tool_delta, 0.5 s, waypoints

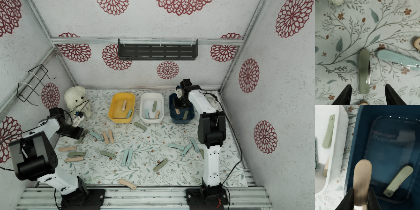R 133 770 618, -26 92 29, 96 21 18, 21. L -466 816 447, 10 94 32, 96 -1 -29, 49. Camera 879, 1 77 64, 100 -1 0

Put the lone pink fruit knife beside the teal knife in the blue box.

R477521560499500501479 L492493543500500500501
